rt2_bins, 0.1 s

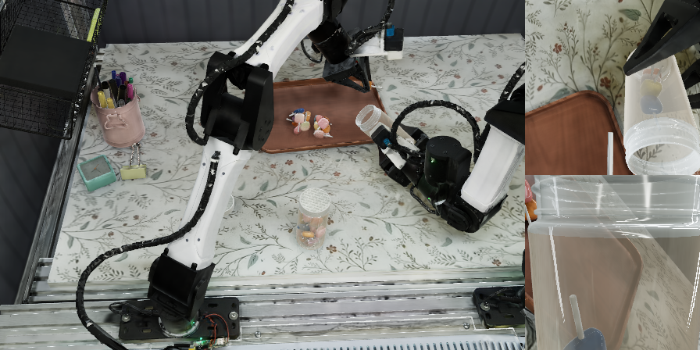R 344 -112 73, 94 28 -18, 32 -66 68, 53. L 385 -45 186, -4 -60 -80, -96 25 -14, 20. Camera -399 182 861, 64 -3 -77, -4 -100 0

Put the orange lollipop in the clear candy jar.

0 128 128 129 129 127 127 220 125 133 123 134 133 129 214
